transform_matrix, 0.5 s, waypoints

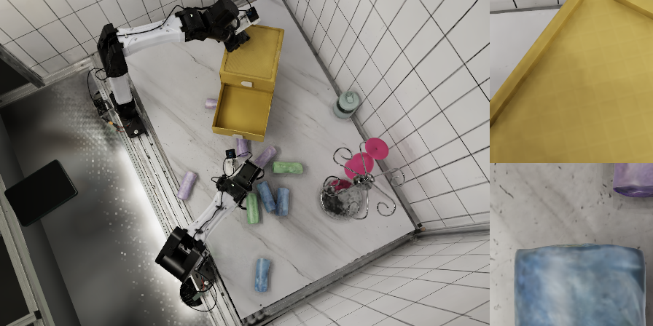R 246 -120 76, 11 39 -91, 96 -28 -1, 34. L 486 264 236, 68 -6 -73, -9 -100 0, 0. Camera 163 -364 1391, 10 20 -97, 89 -45 0
right matrix: 0.262 0.959 0.109 0.246 0.875 -0.284 0.392 -0.120 0.406 -0.007 -0.914 0.076; gripper: 0.034
left matrix: 0.724 -0.086 0.685 0.486 -0.062 -0.996 -0.060 0.264 0.687 0.001 -0.726 0.236; gripper: 0.000

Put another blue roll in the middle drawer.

right matrix: -0.310 0.936 0.170 0.285 0.793 0.155 0.590 -0.043 0.525 0.317 -0.790 0.173; gripper: 0.014
left matrix: 0.749 -0.082 0.658 0.483 -0.064 -0.997 -0.052 0.265 0.660 -0.004 -0.752 0.227
